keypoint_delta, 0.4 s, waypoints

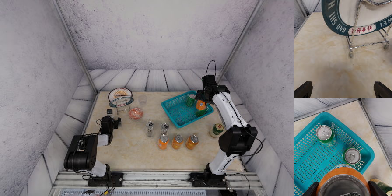R 389 646 565, 25 83 51, 91 -2 -41, 66. L -270 816 510, -9 48 87, 100 6 7, 88. Camera 898, 0 75 66, 100 1 0

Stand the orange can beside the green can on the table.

R564478347508488512498492514 L500500500500500500500500500
